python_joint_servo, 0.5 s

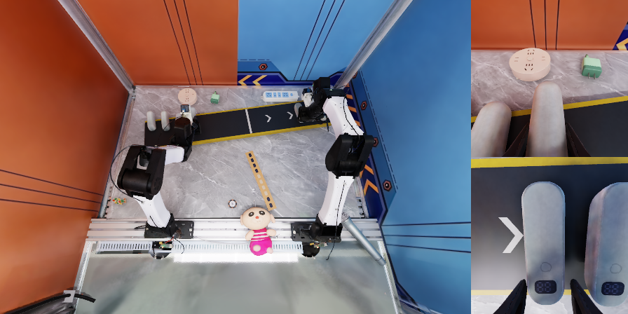R joints 0 137 121 -61 -3 -9, 523 -295 65, 25 5 -97, 17 -99 -1, 45. L joints -9 114 50 39 -10 -4, 504 253 73, 92 3 -40, 4 -100 0, 34. Camera 5 33 853, 36 0 -93, 2 -100 0
right.servo_j([0.007, 2.385, 2.118, -1.063, -0.054, -0.156])
right.gripper.move(0.045)
left.servo_j([-0.153, 1.984, 0.878, 0.676, -0.175, -0.077])
left.gripper.move(0.034)

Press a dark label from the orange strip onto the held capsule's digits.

right.servo_j([0.153, 2.002, 1.830, -1.138, -0.012, -0.043])
right.gripper.move(0.046)
left.servo_j([-0.139, 1.585, 0.934, 0.074, 0.233, -0.589])
left.gripper.move(0.015)
